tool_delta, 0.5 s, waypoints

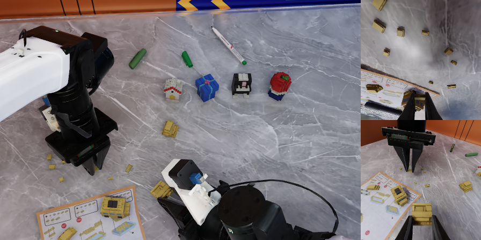R -3 616 252, -70 42 58, 63 0 77, 26. L -141 653 324, 9 97 -23, 71 10 70, 14. Camera 703, 2 84 54, 100 -2 0

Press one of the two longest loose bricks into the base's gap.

R500500500500500500474 L414528452490495495495
